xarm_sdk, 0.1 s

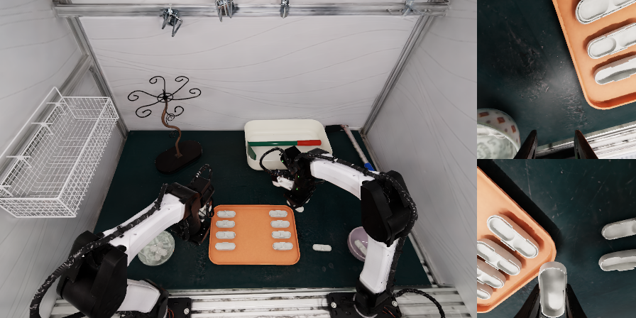R 318 -151 66, -1 0 -100, 70 -72 0, 23. L 189 202 89, 0 0 -100, -42 -91 0, 37. Camera -142 77 865, 65 -3 -76, -3 -100 1
right.set_servo_cartesian([318.0, -150.9, 66.0, -179.8, 0.5, 44.0])
right.set_gripper_position(209)
left.set_servo_cartesian([188.8, 201.7, 89.1, -179.9, 0.1, -24.9])
left.set_gripper_position(339)

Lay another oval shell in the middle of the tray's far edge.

right.set_servo_cartesian([317.3, -124.0, 71.3, -179.8, 0.5, 51.4])
right.set_gripper_position(158)
left.set_servo_cartesian([182.4, 227.1, 96.2, -180.3, -0.1, -10.8])
left.set_gripper_position(352)
